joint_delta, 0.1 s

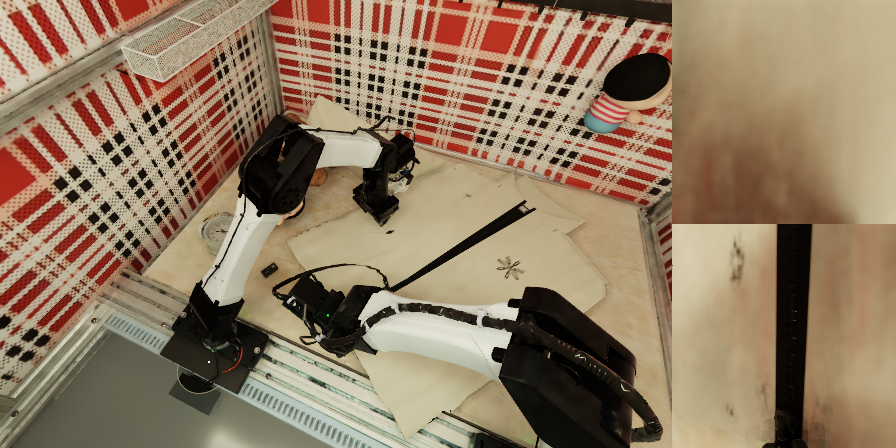R joints 81 112 71 -33 19 115, 114 92 35, 35 21 -91, -53 -76 -38, 9. L joints -24 130 99 -52 -1 4, 421 115 20, 11 -5 -99, -48 -88 -1, 56. Camera -116 -7 700, 55 24 -80, 40 -92 0

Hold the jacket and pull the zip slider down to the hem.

R495503505489479489491 L503501506509512518467
